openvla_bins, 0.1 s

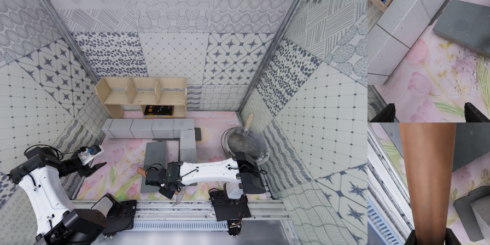R -73 332 612, -15 60 78, 44 -66 60, 25. L -411 171 588, 33 -3 94, 59 79 -18, 70. Camera 804, 0 -63 -78

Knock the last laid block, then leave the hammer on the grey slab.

121 123 130 127 139 139 0 128 128 128 128 128 128 203
